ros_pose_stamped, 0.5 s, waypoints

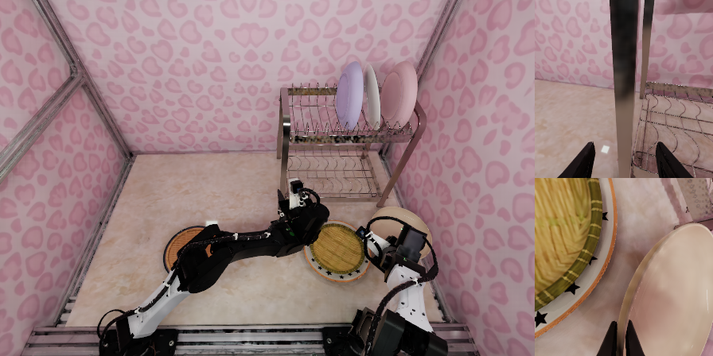R 243 -423 66, 60 -18 -78, 53 -64 56, 7. L 412 -121 157, 96 26 -9, 26 -97 0, 56. Camera -130 -52 873, 64 0 -77, -1 -100 -1
right_pose: {position: {x: 0.2429, y: -0.4228, z: 0.0660}, orientation: {x: 0.869, y: 0.369, z: 0.253, w: 0.213}}
right_gripper: {position: 0.0066}
left_pose: {position: {x: 0.4116, y: -0.1210, z: 0.1575}, orientation: {x: -0.732, y: -0.097, z: -0.668, w: 0.087}}
left_gripper: {position: 0.0564}

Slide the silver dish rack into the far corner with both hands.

right_pose: {position: {x: 0.2175, y: -0.3484, z: 0.2119}, orientation: {x: 0.876, y: 0.330, z: 0.350, w: 0.042}}
right_gripper: {position: 0.0000}
left_pose: {position: {x: 0.4116, y: -0.1210, z: 0.1574}, orientation: {x: -0.732, y: -0.097, z: -0.668, w: 0.087}}
left_gripper: {position: 0.0572}
